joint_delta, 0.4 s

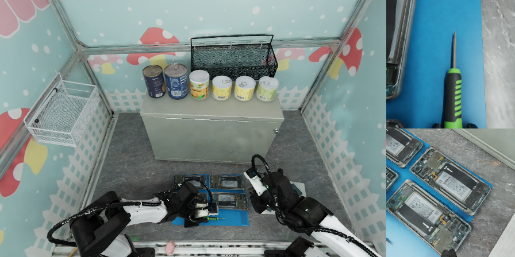R joints 37 47 37 -39 1 1, 206 -158 154, 54 37 -75, 57 -82 0, 0. L joints -52 89 31 1 24 33, 147 14 17, -1 -64 -77, -100 1 0, 19. Camera -91 35 908, 62 3 -78, 2 -100 -3

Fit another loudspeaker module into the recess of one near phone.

R500502504494502498500 L501497504493500501509
